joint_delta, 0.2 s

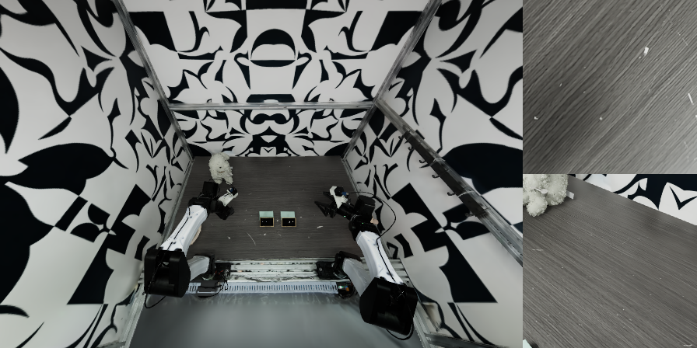R joints -15 50 26 -3 -57 -21, 277 -234 202, 69 68 -25, 70 -72 -1, 72. L joints -5 70 48 -43 16 35, 269 231 115, 36 -32 -88, -70 -71 -2, 62. Camera -120 66 893, 62 -1 -78, -1 -100 1

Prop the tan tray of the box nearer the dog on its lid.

R500500500500500500499 L504502509492521506501
